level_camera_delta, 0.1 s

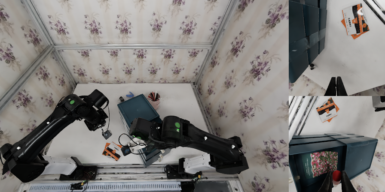R -12 564 237, -36 85 37, -45 -51 73, 13. L -217 619 327, 14 97 19, -75 23 -62, 0. Camera 866, 0 76 65, 100 0 0

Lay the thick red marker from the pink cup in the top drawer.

R509530492501487483495 L500500500500500500500
